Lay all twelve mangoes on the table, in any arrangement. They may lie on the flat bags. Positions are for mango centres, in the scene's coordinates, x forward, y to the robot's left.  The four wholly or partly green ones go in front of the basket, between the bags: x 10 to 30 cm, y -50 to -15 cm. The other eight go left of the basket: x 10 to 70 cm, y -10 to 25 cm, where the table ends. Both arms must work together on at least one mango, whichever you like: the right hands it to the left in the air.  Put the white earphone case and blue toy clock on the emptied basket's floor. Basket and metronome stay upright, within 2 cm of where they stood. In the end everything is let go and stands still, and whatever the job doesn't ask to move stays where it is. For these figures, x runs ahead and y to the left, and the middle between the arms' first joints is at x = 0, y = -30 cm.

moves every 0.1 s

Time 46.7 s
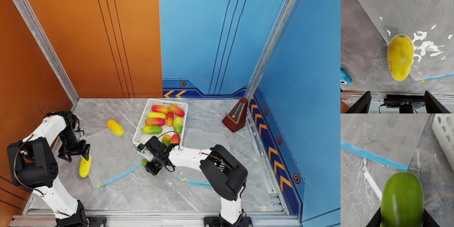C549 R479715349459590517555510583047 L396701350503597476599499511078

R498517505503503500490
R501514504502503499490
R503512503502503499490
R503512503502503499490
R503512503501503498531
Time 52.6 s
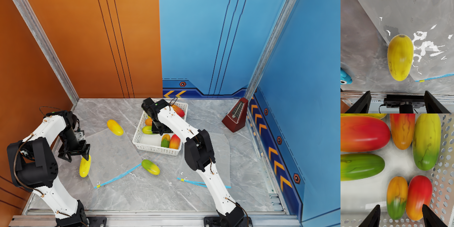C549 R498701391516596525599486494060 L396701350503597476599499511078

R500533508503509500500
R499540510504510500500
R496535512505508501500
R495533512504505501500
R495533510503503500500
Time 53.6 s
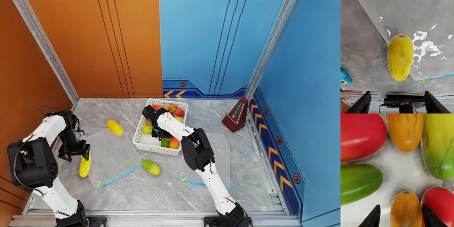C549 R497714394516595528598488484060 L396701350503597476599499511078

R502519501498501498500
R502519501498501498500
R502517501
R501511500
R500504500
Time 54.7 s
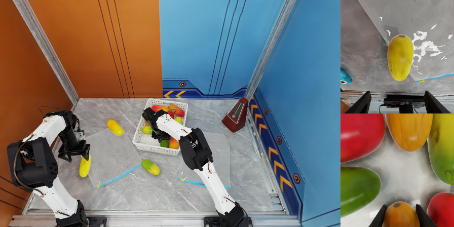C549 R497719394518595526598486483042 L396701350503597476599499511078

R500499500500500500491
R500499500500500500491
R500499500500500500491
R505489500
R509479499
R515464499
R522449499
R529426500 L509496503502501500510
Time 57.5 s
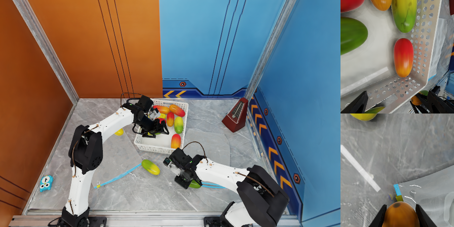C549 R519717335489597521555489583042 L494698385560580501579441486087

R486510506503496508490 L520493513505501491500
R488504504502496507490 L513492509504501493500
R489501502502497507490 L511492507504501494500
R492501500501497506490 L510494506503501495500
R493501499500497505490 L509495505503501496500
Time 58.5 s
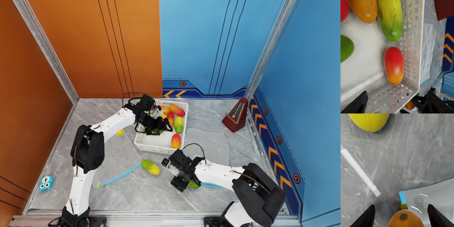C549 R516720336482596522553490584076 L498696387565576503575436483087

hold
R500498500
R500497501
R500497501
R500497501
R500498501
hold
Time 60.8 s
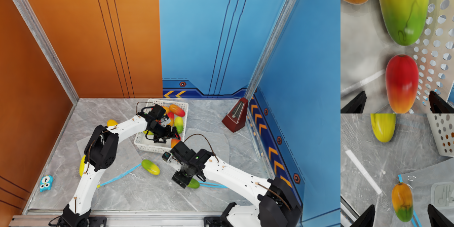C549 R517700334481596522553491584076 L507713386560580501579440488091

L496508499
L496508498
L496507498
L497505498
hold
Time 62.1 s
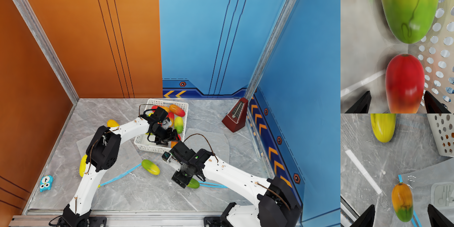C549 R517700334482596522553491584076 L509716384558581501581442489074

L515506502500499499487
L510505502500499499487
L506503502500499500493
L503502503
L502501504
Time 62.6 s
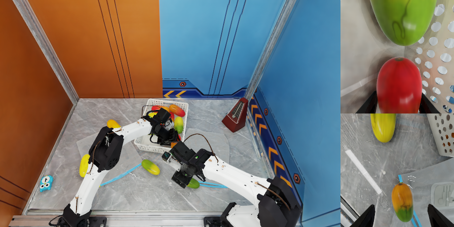C549 R517700334482596522553491584076 L512717384559581501581442489058

L502501504
L502501503
L501501502500500500483
L500501501500500500483
L499501500500500500491
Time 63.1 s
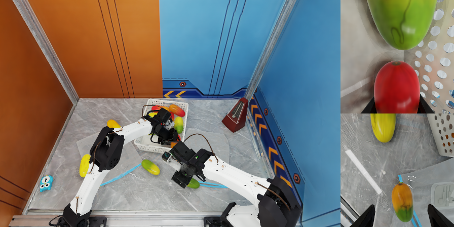C549 R517700334482596522553491584076 L513718385559581501581442489048

L499500500500500500494
L499500500500500500494
L499500500500500500494
L495491502500500500504
L490483505
L483471508
L478460512
L470445517
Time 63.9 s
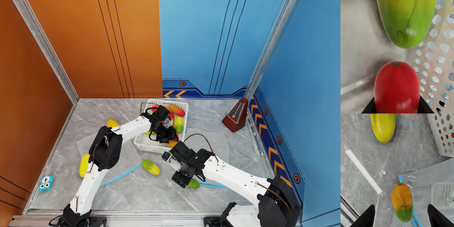C549 R517700334482596522553491584076 L509714387557582500582443491048

L465432519
L461422517502502498500
L459416513501503498500
R495495507 L445423499500501500500
R491490515500498501500 L432439486497499502500
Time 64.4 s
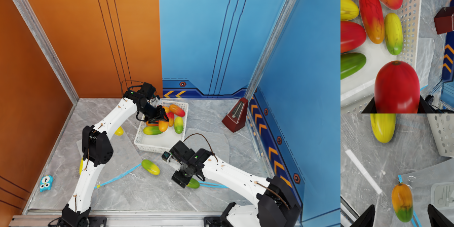C549 R516700334482596522553491584076 L494686398558581508581443489048

R482478530500496502500 L418468472493495506500
R477470540501493503500 L414474469496493506500
R471463550500490503500 L414478471500491505500
R468462554500486503500 L416482477504489505500
R465468557499482503500 L417495482506488505500
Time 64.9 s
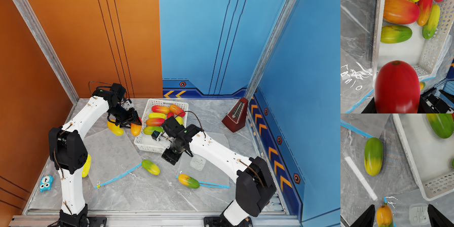C549 R503686356476594525547489588076 L459683387549587506587451508048

R465474557499480503500 L419506485506487505500
R464489556499478503500 L421518487506487506500
R463500556500476503500 L424524489506487506500
R464518554500476503500 L434527492507488505500
R465530553501476503500 L442527495507489505500
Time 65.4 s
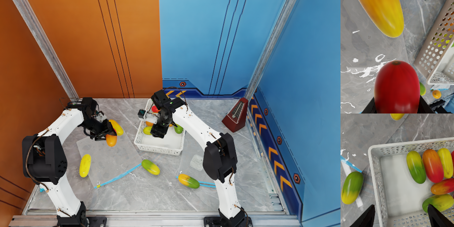C549 R486684385466591522526486596076 L428697379540591512586458529048

R471540544500478503500 L460529500508492504500
R475544537501480503500 L472531504508494504500
R482537525500485503500 L489527508509497503500
R486529518500488504500 L500524512508499502500
R491514510500492504500 L504519514507499501500
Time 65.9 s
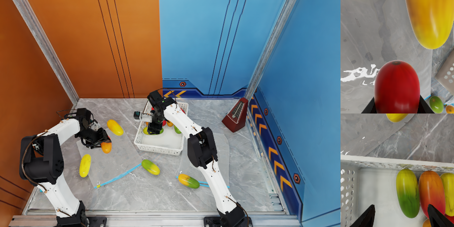C549 R477700398462591516508486599076 L420710379535592518586460533048

R495503505501494504500 L506519511505499500500
R497498503500496504500 L508516507503499500500
R498498502500498504500 L507513504
R499498502500498503500 L505507503
R500500502499499503500 L502503501
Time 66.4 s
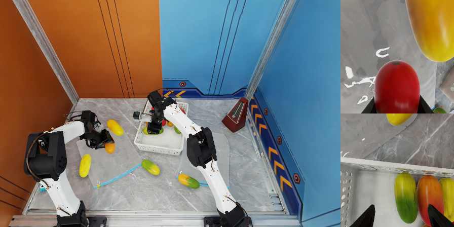C549 R476700399459590516505485599076 L422716382535591521586460533048

hold
L501500498
L501500497501500499535
R498502499 L501500497500500499535
R499502499 L501500497500500499520
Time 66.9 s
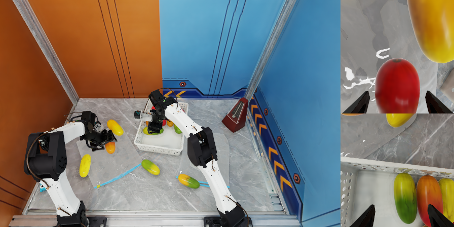C549 R476700399457589515505486599076 L422717381534591521586460533082

R499502499 L501498499
R499502499 L501498499
R500502499 L501497499
R500502499 L501497500
R500502499 L501496500
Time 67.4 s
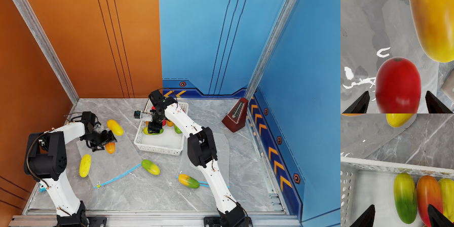C549 R476700399457589515505486599076 L422717381535591521586460533082

R500502499 L501496501
R500502499 L501497500
R500502499 L500497500
R500502499 L500497500
R500502499 L500497501
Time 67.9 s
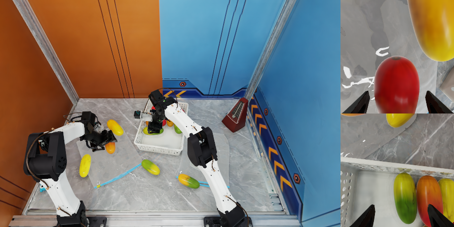C549 R476700399457589515505486599076 L422717381535591521585459533082

R500502500
R501502500
hold
hold
hold
R495509503503497500492 L496491499
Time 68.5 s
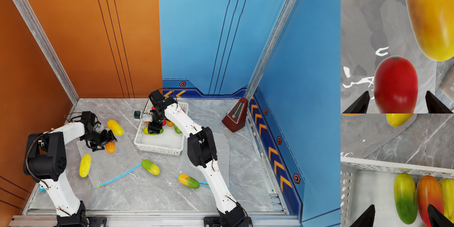C549 R476700399457589515505486599074 L422716381535591522585459533082

R489517506506494501492 L493481497
R486528510507492502500 L487467494
R483533513509491502500 L482457494
R485531513508493502500 L480456494
R489526511506495502500 L483461491
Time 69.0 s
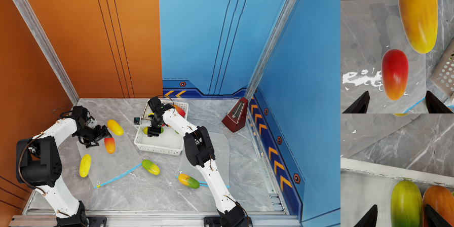C549 R473713402456589516498481598068 L417703380535591525585459533082

R492518510505497503500 L491477490498502500500
R494514510504498503500 L496490491497503500500
R495508507503498502500 L498498493497502500500
R496503505502498502500 L498499497
R496499503 L498498500
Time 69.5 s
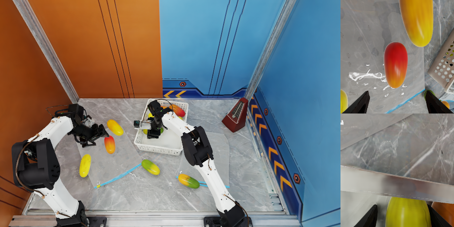C549 R472720403455588517496479598068 L416700377535591522585459534082

R496495503 L498498501
R496495502 L498498502
R496495502 L498499502
R497495502
R497496501 L499502500
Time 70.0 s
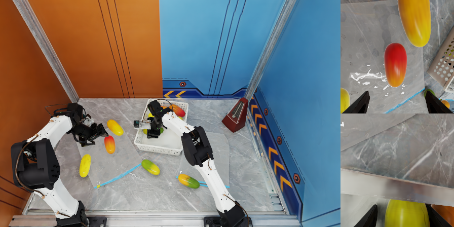C549 R472719404454587517496478598068 L416699378535591522585459532082

R498497501 L500503500
R499497501 L500503500
R499497501 L500503500
R499497501 L500503500
R499498501 L500503500
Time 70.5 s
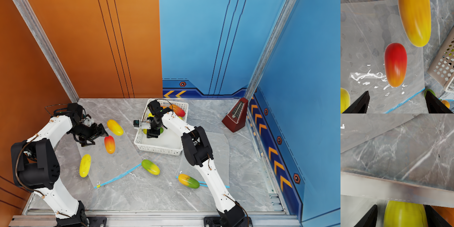C549 R471718404454587518495478597068 L416699378535591522585459533082

L500502500
hold
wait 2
R501500501500501499495
R501500503500501499495
R501500503500501499492
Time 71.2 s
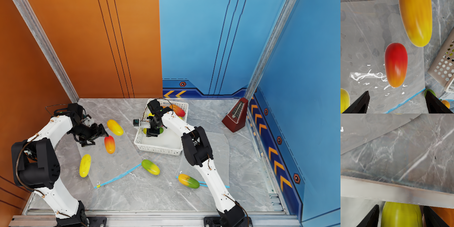C549 R471717405453586519496476597063 L416699378535591522585459533082

R502502502499501499494
R503504499498500499477
R503504498498500498480
R503504498498500499489
R503503498499500499492
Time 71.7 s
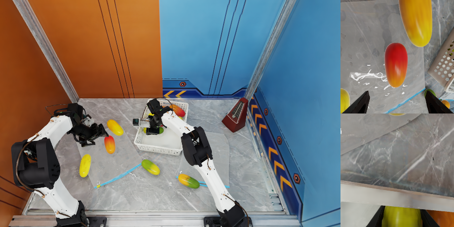C549 R470717405453586519496476597047 L416699378535591522585459533082

R503503498499500499492
R503503498499500499492
R505492494
R507480491
R510465485
R513450481
R515430477 L504498502501504502500
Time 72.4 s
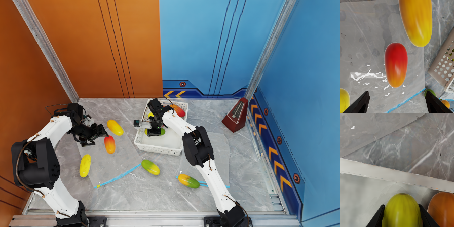C549 R473714401455588515495481598047 L416699378535591522585459533082

R514414477503501502490 L508496503503507503500
R515410469503501502490 L517492507505515507500
R515414461 L525488509507522510500
R513438441498499501490 L534484513510529514500
R510459425495499500490 L537483514511533516500
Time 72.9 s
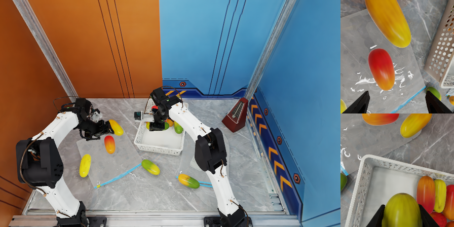C549 R479687388454588515494480598047 L424695382533592522593464510082

R505481413492498500490 L537483514511535518500
R500490413493497502490 L537483514512536519500
R498497419495497503490 L536485513512537520500
R497501425497497505490 L537486513513537520500
R495509429498496505490 L537489514513537520500
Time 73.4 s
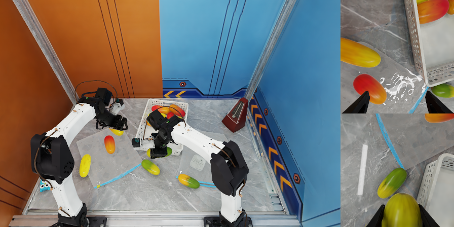C549 R482691351459591499486495599047 L442687390526593525591485461082

R494516432498495506490 L538491515514536521500
R492521443499495506490 L539495517514536521500
R491523453499496506490 L540497518515536522500
R487524468501498507490 L541501520516536522500
R485526478502499507490 L542504520516535522500
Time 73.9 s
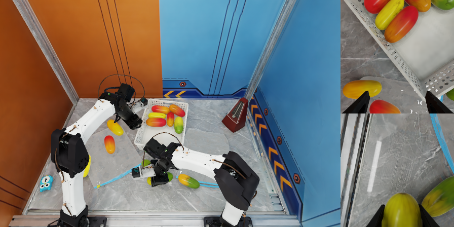C549 R484707326462592489477502597047 L460686397518593531564513424082

R483523490503500508490 L544510522517535522500
R482520499503501508490 L546514525518535522500
R484518504503502507490 L545519526519533521500
R487517504503502505490 L543522527519530520500
R489513502502501505490 L535519524517524517500
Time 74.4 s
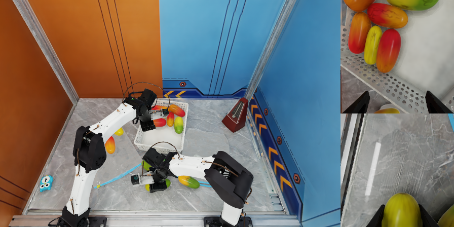C549 R481717324459591490476501597047 L478695404511591539521536409082

R490510502502501504490 L529514523515519513500
R492505502502501504490 L518504518512512508500
R494501501502501503490 L510496514510506504500
R494500500502500503490 L506492510508503502500
R496501500 L506493507506502501500
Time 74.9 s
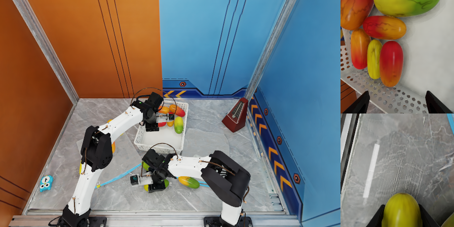C549 R479718325458590491477499597047 L482699408509589544506544410082

R497501499501500502534 L505494505505501501500
R498501499501501502534 L505494504504501501500
R498500499501501501521 L505495503504500501500
L505496502
R498498501 L503497502
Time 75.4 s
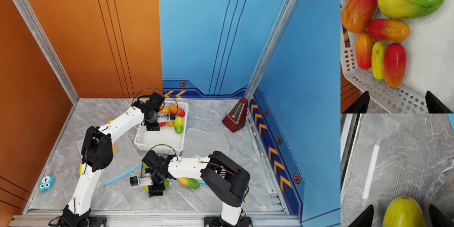C549 R478719324456590491477498597079 L483698408509587548505548412082

R500498502 L501498501
R500498502
R501499501
R501499501
R501499501
